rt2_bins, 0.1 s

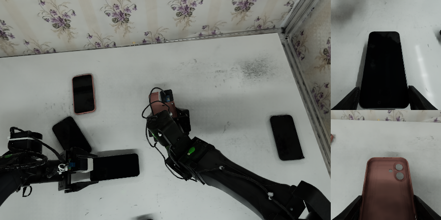R 430 -44 86, 78 9 -61, 9 -100 -3, 75. L 297 187 52, 2 -79 -62, -100 1 -4, 71. Camera 174 -15 761, 37 -5 -93, -13 -99 0

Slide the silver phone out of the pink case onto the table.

0 129 128 128 128 128 128 103 128 128 128 128 128 128 101
